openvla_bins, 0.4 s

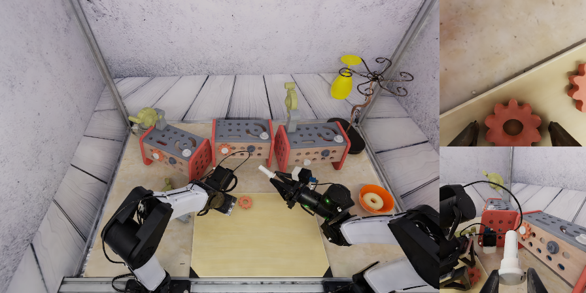R 182 104 770, -80 -48 36, 60 -65 47, 26. L 8 208 901, 21 29 93, 89 33 -31, 66. Camera 848, -2 -65 -76

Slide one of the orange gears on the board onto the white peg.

128 128 128 128 128 128 28 129 128 128 128 128 128 170
